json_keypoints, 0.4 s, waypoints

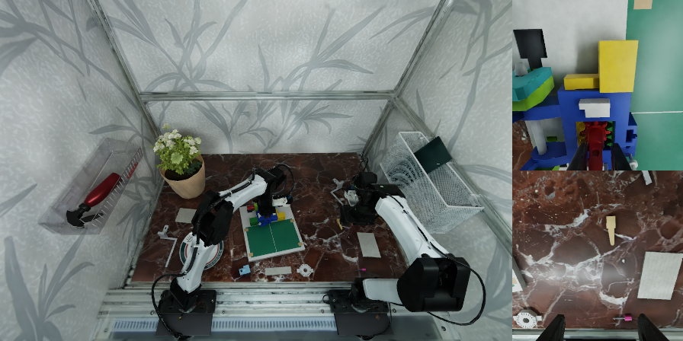R 244 -303 153, 13 0 -99, 0 -100 0, 60. L 331 14 67, -1 -7 -100, -98 -18 2, 20. Camera -125 54 902, 64 0 -77, 0 -100 -1
{"right": {"points": [228.5, -303.2, 271.6, 244.2, -263.5, 152.6, 244.1, -343.1, 152.6]}, "left": {"points": [332.3, 22.2, 186.8, 311.9, 10.0, 67.6, 350.9, 17.3, 66.7]}}

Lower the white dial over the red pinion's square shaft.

{"right": {"points": [228.6, -303.2, 271.6, 244.1, -263.4, 152.5, 244.0, -343.2, 152.6]}, "left": {"points": [334.0, 21.5, 191.2, 314.8, 8.4, 71.8, 353.5, 15.8, 71.3]}}
